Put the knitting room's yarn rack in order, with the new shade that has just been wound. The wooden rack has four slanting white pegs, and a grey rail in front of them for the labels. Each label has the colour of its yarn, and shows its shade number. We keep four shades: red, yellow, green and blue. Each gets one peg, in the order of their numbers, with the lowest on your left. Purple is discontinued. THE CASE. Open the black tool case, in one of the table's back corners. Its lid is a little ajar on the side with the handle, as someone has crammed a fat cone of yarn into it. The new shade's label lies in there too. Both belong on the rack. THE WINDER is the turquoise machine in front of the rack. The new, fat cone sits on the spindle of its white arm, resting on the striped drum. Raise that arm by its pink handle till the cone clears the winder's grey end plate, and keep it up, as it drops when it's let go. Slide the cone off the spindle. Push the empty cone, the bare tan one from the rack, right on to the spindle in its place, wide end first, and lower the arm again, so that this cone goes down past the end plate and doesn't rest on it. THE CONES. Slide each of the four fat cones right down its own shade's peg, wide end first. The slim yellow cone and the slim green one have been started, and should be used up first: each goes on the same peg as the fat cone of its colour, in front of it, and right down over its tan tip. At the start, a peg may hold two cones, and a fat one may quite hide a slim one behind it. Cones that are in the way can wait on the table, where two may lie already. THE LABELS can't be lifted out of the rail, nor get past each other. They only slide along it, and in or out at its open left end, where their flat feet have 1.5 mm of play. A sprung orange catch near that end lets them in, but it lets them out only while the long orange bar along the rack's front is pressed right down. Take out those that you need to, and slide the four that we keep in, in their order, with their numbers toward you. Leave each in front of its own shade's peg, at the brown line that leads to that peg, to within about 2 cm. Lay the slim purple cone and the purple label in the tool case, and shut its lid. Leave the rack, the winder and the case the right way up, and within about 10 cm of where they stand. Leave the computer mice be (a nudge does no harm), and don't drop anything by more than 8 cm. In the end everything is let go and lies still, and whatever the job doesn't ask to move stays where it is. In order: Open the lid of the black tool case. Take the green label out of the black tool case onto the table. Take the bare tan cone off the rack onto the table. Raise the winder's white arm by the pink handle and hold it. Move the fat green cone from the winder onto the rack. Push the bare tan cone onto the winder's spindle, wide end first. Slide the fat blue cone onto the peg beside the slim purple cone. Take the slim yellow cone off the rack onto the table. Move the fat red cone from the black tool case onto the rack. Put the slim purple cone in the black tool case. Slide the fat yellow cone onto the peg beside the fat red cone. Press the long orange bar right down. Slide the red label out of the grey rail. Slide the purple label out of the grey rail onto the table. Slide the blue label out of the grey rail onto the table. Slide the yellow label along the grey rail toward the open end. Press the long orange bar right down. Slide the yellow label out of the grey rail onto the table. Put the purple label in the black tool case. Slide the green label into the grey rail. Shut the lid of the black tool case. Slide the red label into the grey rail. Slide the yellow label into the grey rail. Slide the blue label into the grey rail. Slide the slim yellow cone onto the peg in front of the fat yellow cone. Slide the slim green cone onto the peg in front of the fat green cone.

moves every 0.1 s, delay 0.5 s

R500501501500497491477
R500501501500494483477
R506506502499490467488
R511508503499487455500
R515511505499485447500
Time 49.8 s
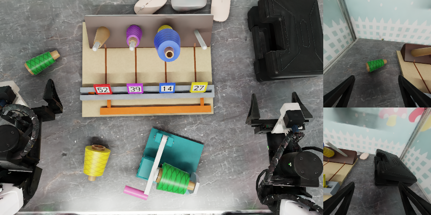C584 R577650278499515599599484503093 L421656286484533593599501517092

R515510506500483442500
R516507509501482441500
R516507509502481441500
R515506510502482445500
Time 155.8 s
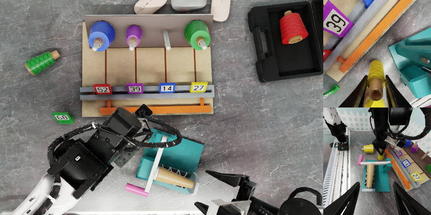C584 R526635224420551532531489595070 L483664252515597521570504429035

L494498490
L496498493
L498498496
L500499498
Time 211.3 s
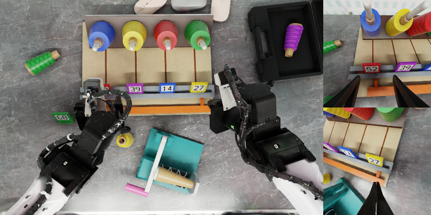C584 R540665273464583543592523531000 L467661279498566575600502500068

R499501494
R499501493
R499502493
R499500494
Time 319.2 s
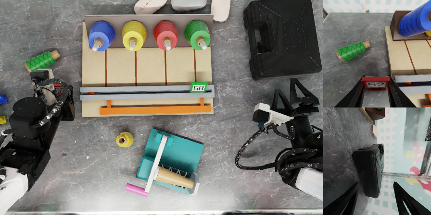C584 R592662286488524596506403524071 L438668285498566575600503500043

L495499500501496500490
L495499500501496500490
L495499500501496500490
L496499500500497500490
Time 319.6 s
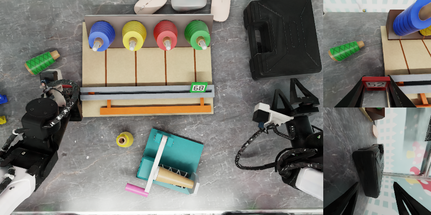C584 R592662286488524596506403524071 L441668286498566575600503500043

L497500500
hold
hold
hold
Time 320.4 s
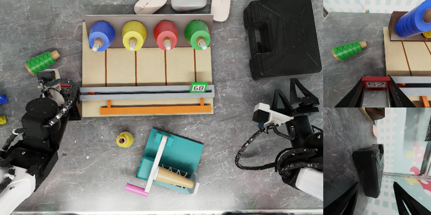C584 R592662286488524596506403524071 L440668286496566575600503503043

L502499500500501501490
L504498500501501502490
L507498500
L510498500
L508498500
L504498501
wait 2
L502499501
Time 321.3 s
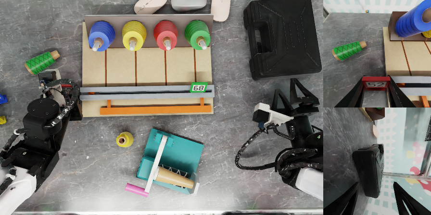C584 R592662286488524596506403524071 L441668286495565575600504503043

hold
L505501500
L507501500
L512501500
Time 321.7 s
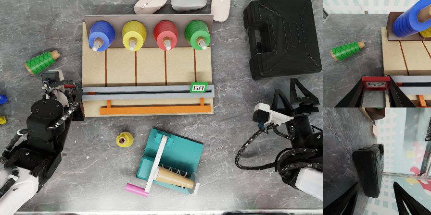C584 R592662286488524596506403524071 L442667286495565576600505503043

L514500500
L510499501
L504499501
hold
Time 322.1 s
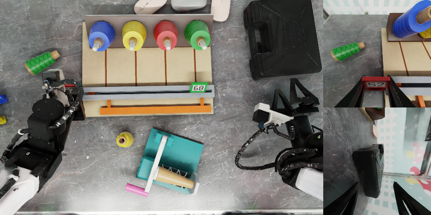C584 R592662286488524596506403524071 L442667286494565576600505503043

hold
hold
hold
hold
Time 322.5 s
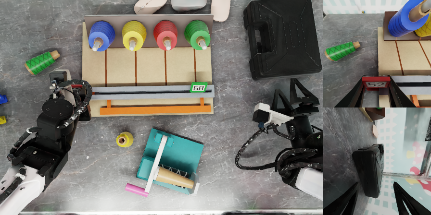C584 R592662286488524596506403524071 L446668286495565575600505502043

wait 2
L501499501500501499514
L501499501500501499507
L501499501500501499506
hold
L500502498
L500502498
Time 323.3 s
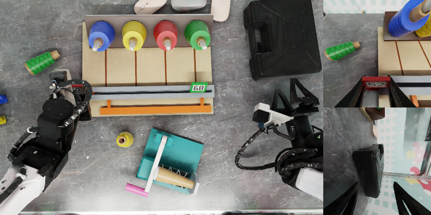C584 R592662286488524596506403525072 L446668286495565575600505503043

L500502498
L500502498
L499502498
L502502499500499500500
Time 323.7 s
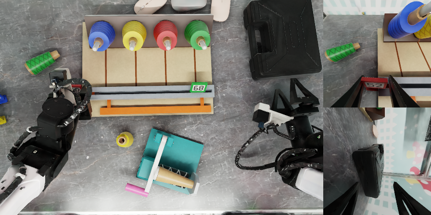C584 R592662286488524596506403525072 L446667286495565576600505503050

L504502499500498500500
L512503499499497500500
L519504500499496500500
L524503501499496500500
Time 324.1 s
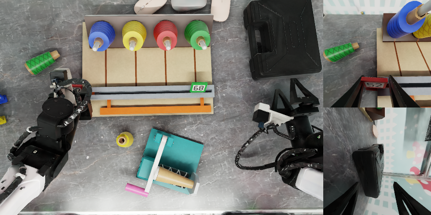C584 R592662286488524596506403525072 L447667286496565576600504502050

L524502500499496500500
L529502499
L534502498
L542501498499499499500
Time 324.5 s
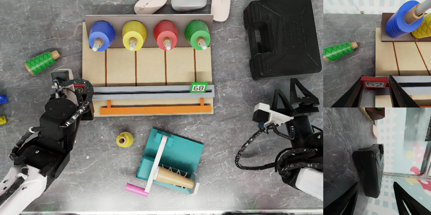C584 R592662286488524596506403525072 L450667286496565576600503502050

L546499499
L552497500
L557494501
L551497499499498500500
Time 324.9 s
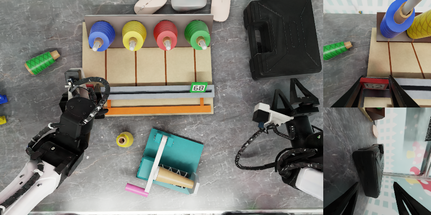C584 R592662286488524596506403525072 L457668286493566575600505505050

L541506496497496503500
L533510493492495505500
L529511491489495506500
L530507494490495506500
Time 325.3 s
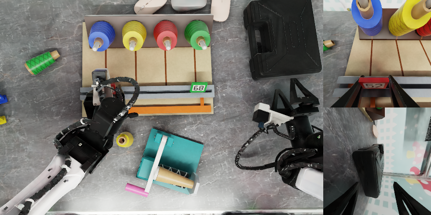C584 R592662286488524596506403525072 L473668287496566575600503502050

L531506495492496506500
L530508494494497506500
L526510493496497506500
L516510494498497506500
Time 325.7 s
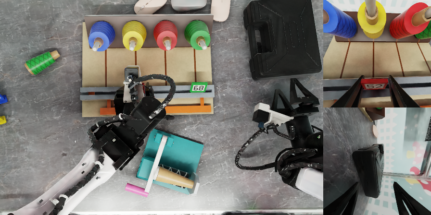C584 R592662286488524596506403525072 L493667288500568573600500501050

L508509496499497506500
L499507497499497506500
L495506498500497505500
L494505498500497505500
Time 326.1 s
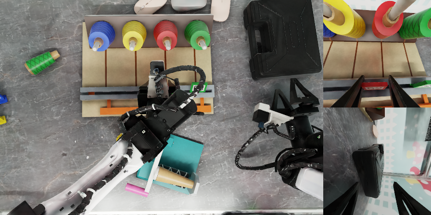C584 R592662286488524596506403525072 L506666289501571570600499501050

L494505498500497505500
L494505498500498505500
L494505498500498505500
L495505499500498504500
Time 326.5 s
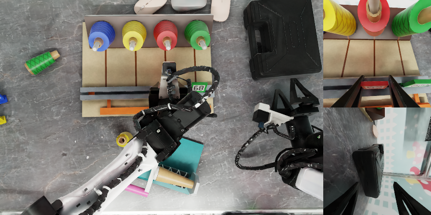C584 R592662286488524596506403525072 L511667288500572569600499501050

L496503499500498503500
L498501500
hold
hold
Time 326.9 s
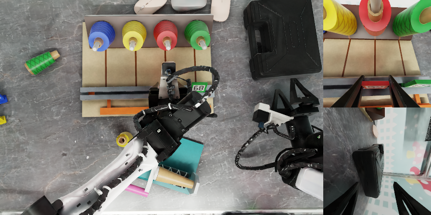C584 R592662286488524596506403525072 L510667288498572569600501502050

hold
hold
L501500500500501500518
L501500500500501500518
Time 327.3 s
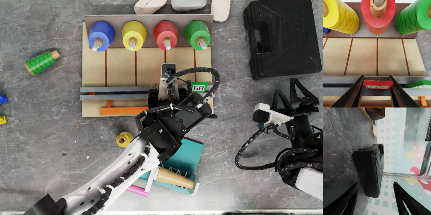C584 R592662286488524596506403525072 L509668288495572569600504503050

L501500500500501500510
hold
hold
hold
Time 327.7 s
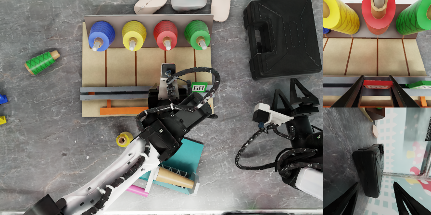C584 R592662286488524596506403525072 L509668288495572569600504504058

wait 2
L499498497
L498496493499499501500
L498489485
L497481478
L494474475499500500500
L490467476499500499500
L469464478496499499519
L450467480493498500519
